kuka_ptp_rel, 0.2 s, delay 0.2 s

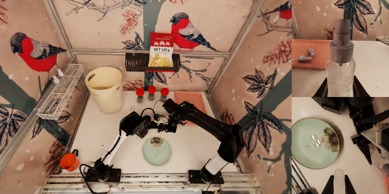R joints 40 95 80 -67 -9 -29, 235 -75 157, 0 21 -98, 94 -33 -7, 16. L joints -37 148 66 85 50 -1, 335 -117 48, 5 -100 2, -100 -5 -1, 34. Camera -153 78 916, 66 -1 -75, 1 -100 3

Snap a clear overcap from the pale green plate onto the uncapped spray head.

R: PTP_REL {A1 -1.71, A2 4.06, A3 6.48, A4 -3.98, A5 1.67, A6 5.76}
R: GRIP(1.2)
L: GRIP(13.6)
